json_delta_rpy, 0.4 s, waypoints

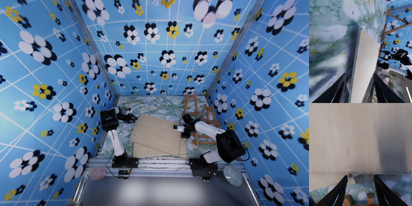R 230 -185 39, 6 19 -98, 96 -28 1, 59. L 364 274 51, 5 -86 -51, 0 -51 86, 59. Camera -114 48 905, 64 3 -77, 1 -100 -3

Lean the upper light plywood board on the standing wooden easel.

{"right": {"position": {"x": -2.3, "y": 10.9, "z": -11.8}, "rotation": {"roll": -0.2, "pitch": 1.2, "yaw": -0.6}, "grip": 0.65}, "left": {"position": {"x": -5.4, "y": -19.4, "z": -19.9}, "rotation": {"roll": -1.0, "pitch": 2.0, "yaw": -0.3}}}
